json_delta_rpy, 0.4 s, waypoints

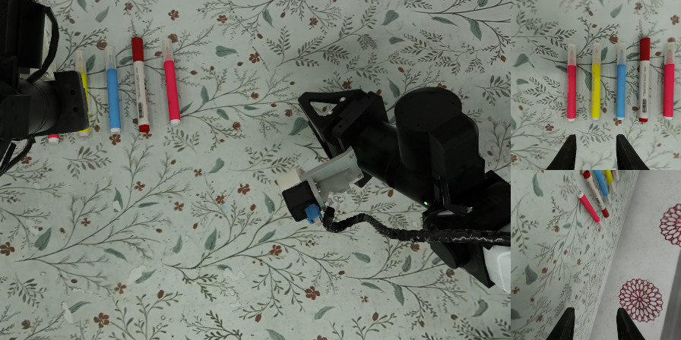R 375 -118 135, 70 52 -49, 40 29 87, 36. L 449 186 115, 41 -2 -91, -4 -100 0, 36. Camera 154 -6 750, 26 -5 -97, -17 -99 0

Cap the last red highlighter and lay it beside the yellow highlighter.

{"right": {"position": {"x": -0.1, "y": 0.0, "z": -0.2}, "grip": 0.39}, "left": {"position": {"x": 1.0, "y": 0.0, "z": -2.1}, "rotation": {"roll": 0.0, "pitch": 0.3, "yaw": -0.3}, "grip": 0.39}}
